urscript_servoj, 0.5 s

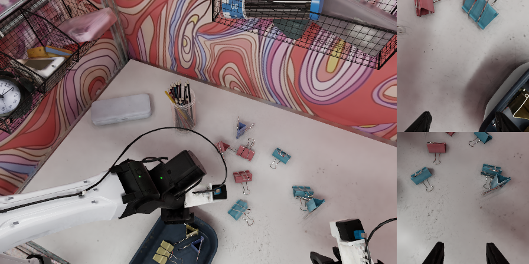R joints 6 66 46 -35 -18 -24, 291 -225 152, 51 36 -78, 57 -82 -1, 43. L joints -36 94 62 -36 -1 30, 299 91 91, 31 -22 -93, -88 -44 -19, 64. Camera 135 -10 722, 48 21 -85, 40 -92 0
servoj([0.0988, 1.1530, 0.7976, -0.6096, -0.3105, -0.4135]) # right
rq_move(139) # right
servoj([-0.6222, 1.6340, 1.0790, -0.6301, -0.0091, 0.5287]) # left
rq_move(82) # left

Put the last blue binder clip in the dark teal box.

rq_move(138) # right
servoj([-0.5680, 1.7860, 1.2126, -0.4402, -0.0712, 0.3100]) # left
rq_move(80) # left
